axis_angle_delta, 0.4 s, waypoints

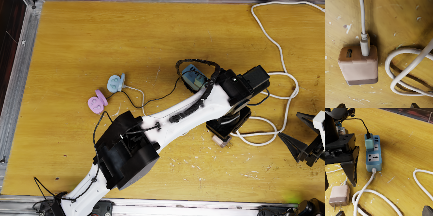R 228 -257 158, 67 66 -34, 70 -71 -1, 73. L 237 -121 74, -16 -26 -95, 73 -68 6, 60. Camera 49 59 793, 33 2 -95, 3 -100 -1

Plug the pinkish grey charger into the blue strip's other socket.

right position: 0.0 0.0 0.0; rotation: -0.67 -0.73 -0.13 0.6; gripper: 7.3
left position: -0.8 0.7 -1.0; rotation: 0.69 0.68 0.25 4.2; gripper: 6.1
